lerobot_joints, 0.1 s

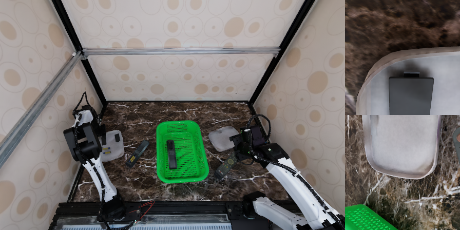R joints 16 55 51 -51 7 86, 253 -255 191, 58 4 -81, -77 -29 -57, 72. L joints 26 128 103 -63 0 7, 395 494 44, 3 1 -100, 33 -95 0, 39. Camera -129 65 881, 65 -1 -76, -1 -100 1
{"right_j1.pos": 15.9, "right_j2.pos": 55.0, "right_j3.pos": 51.2, "right_j4.pos": -50.9, "right_j5.pos": 7.4, "right_j6.pos": 85.8, "right_grip.pos": 77, "left_j1.pos": 25.7, "left_j2.pos": 128.2, "left_j3.pos": 102.9, "left_j4.pos": -62.7, "left_j5.pos": -0.3, "left_j6.pos": 6.6, "left_grip.pos": 42}

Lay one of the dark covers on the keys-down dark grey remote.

{"right_j1.pos": 15.9, "right_j2.pos": 55.0, "right_j3.pos": 51.2, "right_j4.pos": -50.9, "right_j5.pos": 7.4, "right_j6.pos": 85.8, "right_grip.pos": 77, "left_j1.pos": 25.4, "left_j2.pos": 129.7, "left_j3.pos": 101.2, "left_j4.pos": -61.0, "left_j5.pos": -0.5, "left_j6.pos": 6.4, "left_grip.pos": 43}
